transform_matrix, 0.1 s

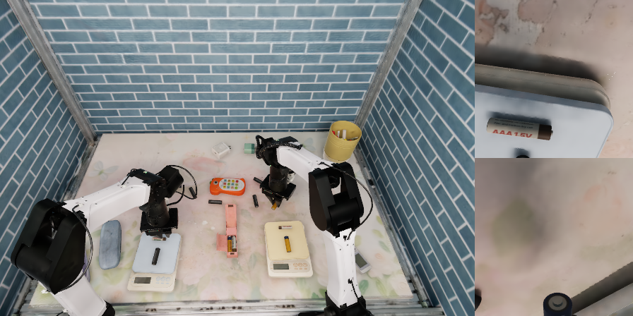R 363 -184 57, -11 -5 -99, -57 -82 11, 13. L 247 174 76, -5 1 -100, 10 -99 -2, 18. Camera -143 -31 866, 66 -2 -75, -3 -100 1
right matrix: 0.814 -0.570 -0.115 0.363 -0.577 -0.815 -0.048 -0.184 -0.066 0.105 -0.992 0.057; gripper: 0.013
left matrix: 0.993 0.102 -0.052 0.247 0.103 -0.995 0.013 0.174 -0.051 -0.018 -0.999 0.076; gripper: 0.018

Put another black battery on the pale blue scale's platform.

right matrix: 0.890 -0.456 -0.011 0.356 -0.456 -0.890 -0.003 -0.174 -0.008 0.007 -1.000 0.085; gripper: 0.000
left matrix: 0.983 0.184 -0.016 0.283 0.184 -0.983 0.001 0.162 -0.016 -0.004 -1.000 0.083; gripper: 0.030
